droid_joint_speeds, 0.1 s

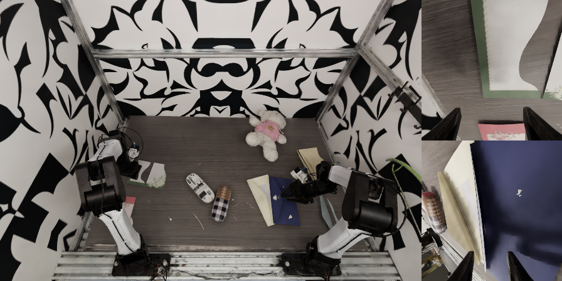R joints -17 98 50 -52 -39 -14, 249 -270 46, 6 65 -76, -11 -75 -65, 35. L joints 19 110 79 -54 -5 31, 347 429 54, 2 10 -100, -22 -97 -10, 69. Camera -123 66 904, 62 -1 -78, 0 -100 1

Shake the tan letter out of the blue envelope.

[0.21, -0.13, -0.06, 0.16, -0.01, 0.30, 0.62, 0.00, 0.00, 0.00, 0.00, 0.00, 0.00, 0.20]
